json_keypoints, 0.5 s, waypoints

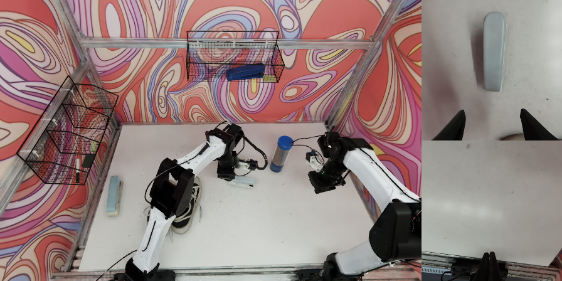R 260 -301 147, -1 0 -100, 17 -99 -1, 0. L 382 4 84, 8 -20 -98, -98 17 -12, 62. Camera -132 95 884, 65 -2 -76, -2 -100 0
{"right": {"points": [260.7, -301.9, 266.9, 258.2, -291.5, 147.0, 261.5, -311.2, 146.9]}, "left": {"points": [372.1, 28.2, 200.6, 342.3, 10.7, 78.6, 422.1, -3.2, 88.4]}}

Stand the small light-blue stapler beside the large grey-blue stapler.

{"right": {"points": [260.4, -301.9, 267.0, 258.1, -291.5, 147.0, 261.4, -311.2, 146.9]}, "left": {"points": [340.2, -59.6, 198.0, 323.1, -58.5, 72.4, 401.2, -76.4, 88.1]}}
